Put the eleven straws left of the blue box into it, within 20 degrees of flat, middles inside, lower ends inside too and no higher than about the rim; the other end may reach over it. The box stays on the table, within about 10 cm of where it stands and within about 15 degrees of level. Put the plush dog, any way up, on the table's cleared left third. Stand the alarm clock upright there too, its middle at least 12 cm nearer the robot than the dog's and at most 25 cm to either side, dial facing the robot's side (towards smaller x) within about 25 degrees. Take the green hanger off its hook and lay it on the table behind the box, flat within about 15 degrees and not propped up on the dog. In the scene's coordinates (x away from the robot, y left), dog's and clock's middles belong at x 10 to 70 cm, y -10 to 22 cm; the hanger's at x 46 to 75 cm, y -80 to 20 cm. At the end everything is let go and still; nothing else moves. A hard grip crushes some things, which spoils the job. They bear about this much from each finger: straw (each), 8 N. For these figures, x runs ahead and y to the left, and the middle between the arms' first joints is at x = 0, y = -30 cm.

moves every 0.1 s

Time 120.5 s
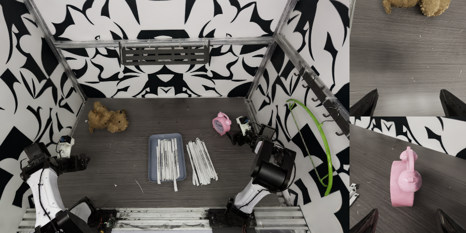C551 R576702388454544577585498552078 L388691339509581558599487502083

R495502496498495504500 L467458520516491516500
R496502497499496504500 L465457521517492517500
R497502497499497503500 L464457522517492518500
R497501498499498503500 L464457522517492519500
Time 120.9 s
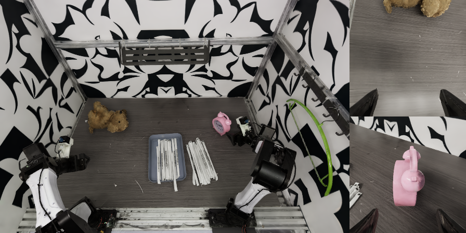C551 R575703388451544576584499554078 L387689339509580559599486505083

R498501498499498503500 L466460522516493518500
L470469520514494516500
L475479517511496513500
L481485515508498510500
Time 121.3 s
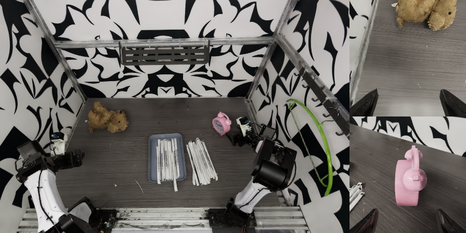C551 R575703387449543575583501556078 L382683341499576565599494509083

L486487513507499508500
L489489511506500506500
L492491509505500505500
L495494507504501503500
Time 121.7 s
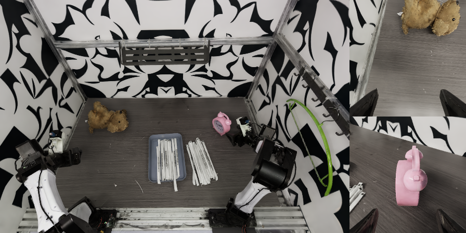C551 R574703387449543575583502556078 L379681344494573568600499510083

L497496504502501502500
L499498502
hold
hold
